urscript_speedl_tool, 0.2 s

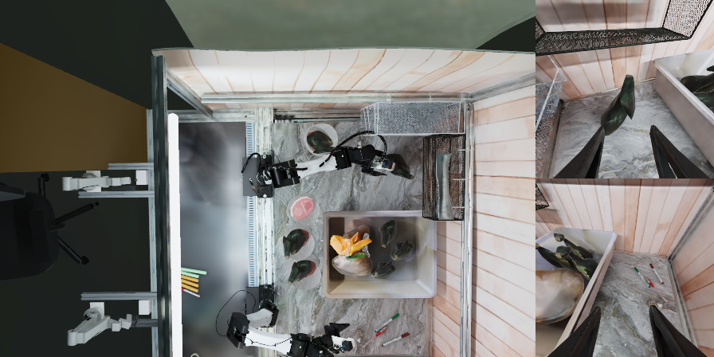R 306 1760 -690, 88 44 17, 19 1 -98, 60. L 466 1805 -8, 86 42 -28, -29 -2 -96, 59. Camera 2020, -1 100 -3, 100 1 0

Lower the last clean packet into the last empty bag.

speedl(in_tool([0.000, 0.000, 0.000, 0.00, 0.00, 0.00]), a=5) # right
rq_move(94) # right
speedl(in_tool([0.003, -0.005, 0.043, -0.03, 0.02, 0.01]), a=5) # left
rq_move(94) # left
